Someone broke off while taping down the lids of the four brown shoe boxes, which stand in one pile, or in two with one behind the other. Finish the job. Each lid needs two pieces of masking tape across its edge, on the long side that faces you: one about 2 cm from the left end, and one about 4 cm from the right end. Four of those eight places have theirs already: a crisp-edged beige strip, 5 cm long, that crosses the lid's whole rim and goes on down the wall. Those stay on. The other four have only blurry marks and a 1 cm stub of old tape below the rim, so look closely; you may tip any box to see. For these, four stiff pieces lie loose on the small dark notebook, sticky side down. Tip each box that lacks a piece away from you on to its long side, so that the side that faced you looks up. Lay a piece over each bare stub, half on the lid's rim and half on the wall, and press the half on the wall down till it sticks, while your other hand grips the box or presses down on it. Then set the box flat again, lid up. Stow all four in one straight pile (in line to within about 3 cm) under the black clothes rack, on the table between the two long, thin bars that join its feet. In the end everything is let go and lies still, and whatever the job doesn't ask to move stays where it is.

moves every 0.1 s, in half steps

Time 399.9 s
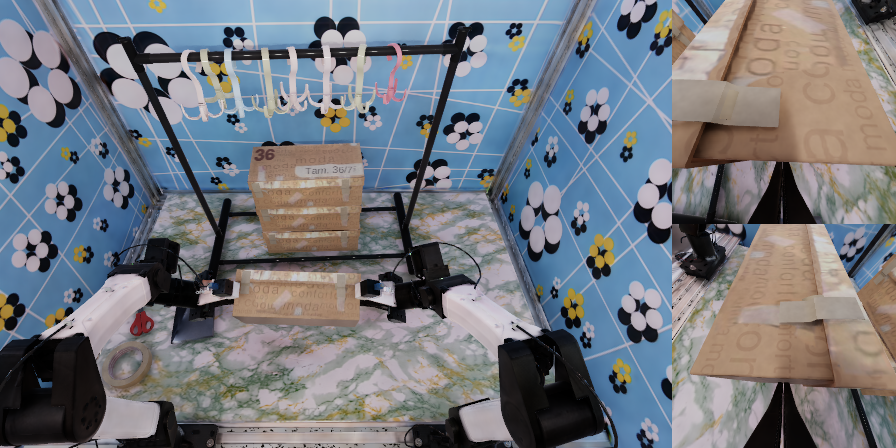C551 R509685348418555516500472596000 L440685349575563520500530405000

R451372509569476521500 L558364496559520463500
R451370509569476521500 L560366490558522464500
R451368509570474519500 L559364488558526464500
R451364507571474520500 L559360488560528465500
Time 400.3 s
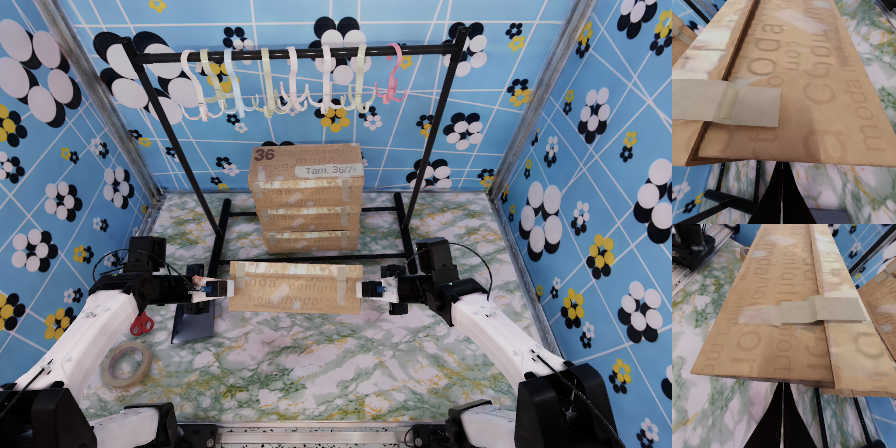C551 R509674350418550527499450587000 L440673351575556535501552415000

R451360507571474520500 L559358486561530468500
R450358505574472518500 L560356484563532468500
R450356505574472518500 L560354484566534471500
R450354505577472517500 L563352483568536474500
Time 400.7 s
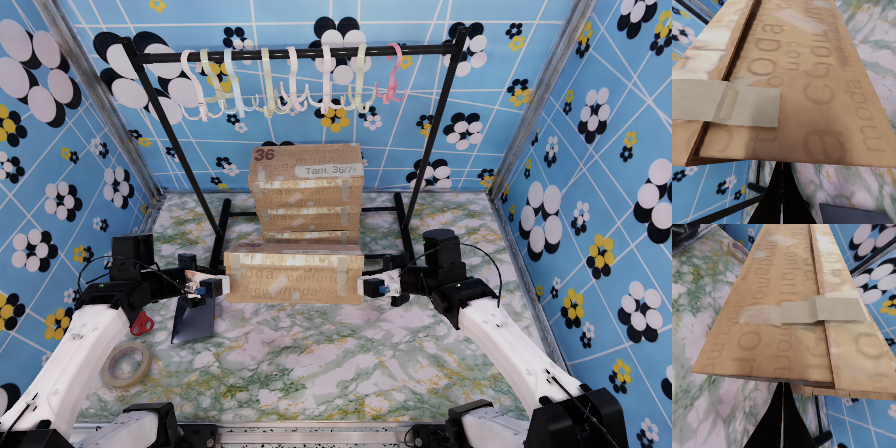C551 R509664353417543536498433574000 L440663353575547547501569428000

R452356505577472517500 L563352483569538476500
R452354505577472517500 L563350481570538479500
R453376497562472516500 L564372473558540479500
R454376498563472514500 L564368473559538482500
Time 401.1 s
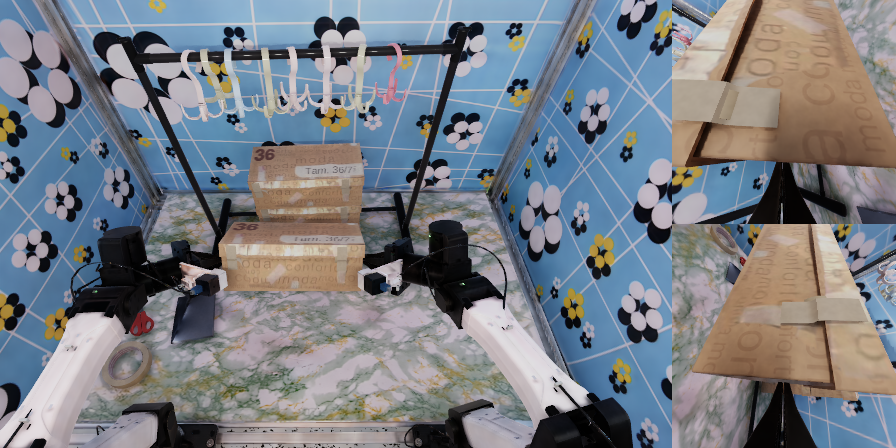C551 R509654357417533545497417556000 L440652357574535557501584446000

R457376503566472516500 L565364475564538483500
R455372508571470515500 L565356482570538485500
R455390502559470513500 L565374475559538486500
R451394503559468513500 L563374477561538489500
